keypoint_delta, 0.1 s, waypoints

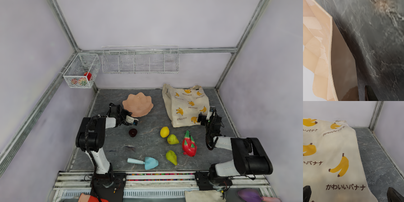R 395 765 500, 26 31 91, 96 -11 -24, 96. L -172 838 552, 41 65 64, -35 76 -55, 21. Camera 882, -1 77 64, 100 1 0

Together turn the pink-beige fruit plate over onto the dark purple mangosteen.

R500500500500499500500500500 L499501500500498501496505497
